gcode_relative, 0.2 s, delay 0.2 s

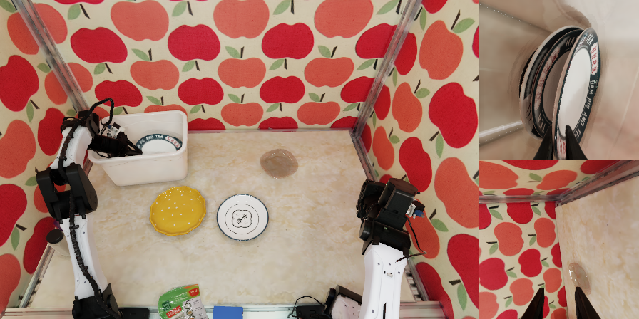R 288 -413 220, 86 -22 -46, -45 11 -89, 32. L 531 324 111, 32 -63 -71, 23 -68 70, 14. Camera -140 -54 858, 64 0 -76, -1 -100 -1

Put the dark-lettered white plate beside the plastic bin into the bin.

T1 G91 G1 X0.0 Y0.0 Z0.0 A0.0 B0.0 C0.0 S32.8
T2 G91 G1 X0.6 Y2.8 Z-4.2 A2.7 B-0.1 C0.2 S18.6
